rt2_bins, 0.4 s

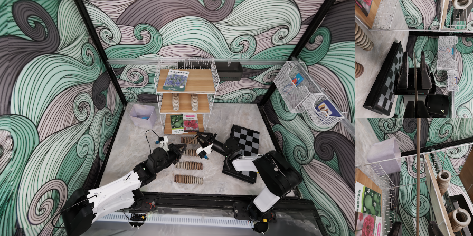R 330 -7 191, 49 87 5, 15 -14 98, 29. L 245 67 216, 71 -67 -21, 14 -15 98, 3. Camera -101 60 897, 61 7 -79, 8 -100 -2

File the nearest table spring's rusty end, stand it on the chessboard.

0 109 110 118 125 150 128 72 134 154 129 135 136 137 255
